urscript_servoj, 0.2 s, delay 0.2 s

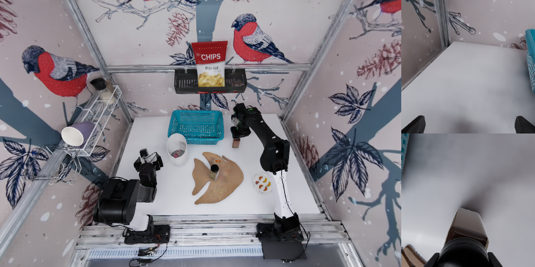R joints 16 140 137 -75 2 0, 500 -173 101, 19 3 -98, 24 -97 2, 42. L joints -1 87 12 63 -19 -5, 355 346 116, 93 30 -22, 30 -95 -1, 87. Camera -118 60 891, 63 -1 -77, -1 -100 0
servoj([0.2746, 2.4460, 2.3901, -1.3051, 0.0372, 0.0030]) # right
rq_move(132) # right
servoj([-0.0183, 1.5240, 0.2047, 1.0952, -0.3326, -0.0812]) # left
rq_move(0) # left

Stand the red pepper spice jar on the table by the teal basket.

servoj([0.2777, 2.4241, 2.3590, -1.2653, 0.0239, -0.0015]) # right
rq_move(255) # right
